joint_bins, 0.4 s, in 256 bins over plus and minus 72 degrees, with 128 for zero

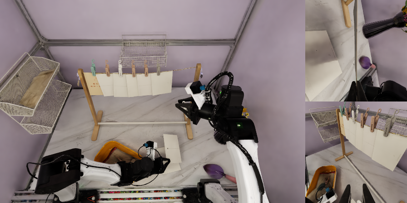R joints -2 60 79 -47 -54 -22, 258 -169 410, 55 78 -30, 82 -58 -1, 18. L joints -77 99 42 32 -14 -72, 138 -135 113, 42 -80 -44, -17 -54 83, 0. Camera -119 -52 888, 63 -2 -77, -2 -100 1

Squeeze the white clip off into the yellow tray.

128 127 127 129 128 128 36 126 142 124 141 128 122 0
